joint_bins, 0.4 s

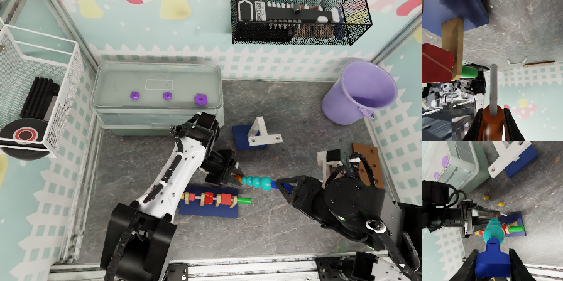R joints 59 78 85 -59 14 84, 213 -29 280, 52 39 -76, -31 -74 -59, 33. L joints -22 107 82 -67 55 -83, 265 51 146, -31 -75 -58, 90 -43 8, 18. Camera 127 179 750, 40 -8 -91, -4 -100 7

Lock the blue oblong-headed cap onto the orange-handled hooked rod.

128 125 125 132 128 114 0 128 128 128 128 128 128 0
